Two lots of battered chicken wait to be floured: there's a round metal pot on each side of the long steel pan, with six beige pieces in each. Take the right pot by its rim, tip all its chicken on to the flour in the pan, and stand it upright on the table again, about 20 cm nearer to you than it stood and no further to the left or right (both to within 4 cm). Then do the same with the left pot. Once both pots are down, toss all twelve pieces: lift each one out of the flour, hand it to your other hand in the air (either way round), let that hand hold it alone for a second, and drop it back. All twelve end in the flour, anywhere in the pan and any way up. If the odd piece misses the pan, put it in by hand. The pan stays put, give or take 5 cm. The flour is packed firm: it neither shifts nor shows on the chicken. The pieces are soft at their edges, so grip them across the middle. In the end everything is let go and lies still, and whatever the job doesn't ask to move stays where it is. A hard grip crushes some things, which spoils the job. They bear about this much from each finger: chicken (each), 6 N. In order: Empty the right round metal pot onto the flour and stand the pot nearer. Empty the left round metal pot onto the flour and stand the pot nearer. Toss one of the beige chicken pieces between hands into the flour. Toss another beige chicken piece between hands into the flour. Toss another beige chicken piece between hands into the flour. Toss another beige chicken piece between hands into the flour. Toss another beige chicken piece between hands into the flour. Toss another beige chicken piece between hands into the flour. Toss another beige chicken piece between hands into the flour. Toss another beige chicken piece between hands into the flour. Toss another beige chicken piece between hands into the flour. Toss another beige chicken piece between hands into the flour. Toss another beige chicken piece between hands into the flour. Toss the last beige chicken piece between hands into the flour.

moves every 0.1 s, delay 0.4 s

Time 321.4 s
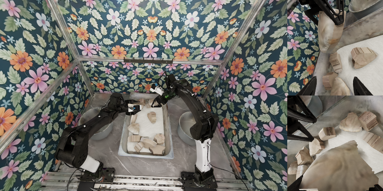C546 R521651376436577505550536579080 L496658375584537540506566426056

R483479505508501514500 L504505498504503500500
R485476504509499514500 L504505497503502500500
R486476502509498512500 L503506497
R487478502509497510500 L503507497
R489480501508497509500 L503508497501501500500
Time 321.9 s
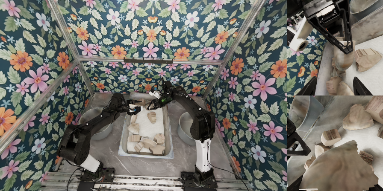C546 R516664377428569499553556563080 L498658376586534539503572431056

R489482500508497509500 L503509496
R490484499508497508500 L503507497
R490482499508497508500 L502503499
R490477500509497508500
R491474501509497508500
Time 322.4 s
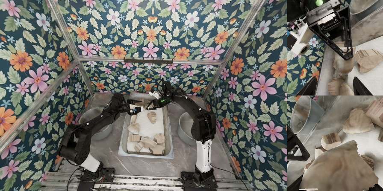C546 R514665378425566501552558563080 L499658376586532539503574433056

R491473500509497508500
R492474500508497508500
R492475499508497508500
R493477499507497507500
R494485499505497505500
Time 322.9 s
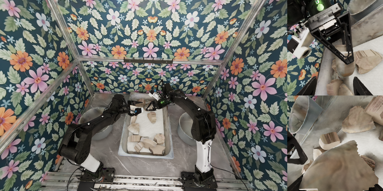C546 R514668378425566501552558563080 L500659375587532538502574433056

R496494501502498503500
R498501501
R500503502
R500504502
R501504502
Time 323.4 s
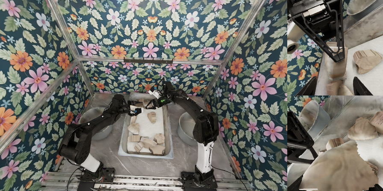C546 R512661377421561504547556568080 L500659375587532538502574433056

R501504502
R501504502
R500504502
R501504502
R501503502
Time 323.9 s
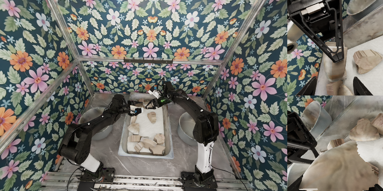C546 R512660377420560504546556569080 L500659375587532538502574433056

R500503502
R500503501
hold
hold
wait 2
L504502503501501500500
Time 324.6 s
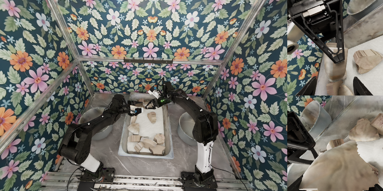C546 R511661378420560503546556569080 L500659375587532539502574433056

L509503506
L516505510501502501500
L519500513503501500500
L519492516505501499500
R498499498 L516488514506500498500
R494497495 L516488512506500498500
R492496493500497502500 L515488510506500498500
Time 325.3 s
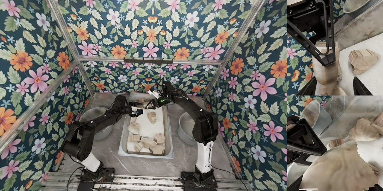C546 R512661378421561504546556568080 L502665376586535536500572430056

R491495492499497503500 L516487510505501498500
R489495490499496504500 L517487509505501498500
R488494489499495504500 L518488508505501497500
R486493487499494505500 L516488506504502497500
R485492486499494505500 L516487505504502497500
